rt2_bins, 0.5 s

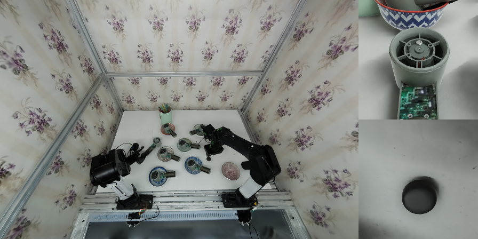R 258 -166 88, 0 0 -100, 26 -97 0, 45. L 306 285 65, 73 -63 -28, -65 -76 3, 50. Camera -122 58 896, 65 -2 -76, -2 -100 1

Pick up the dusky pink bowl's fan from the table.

0 128 128 128 128 128 128 124 128 128 128 128 129 128 112
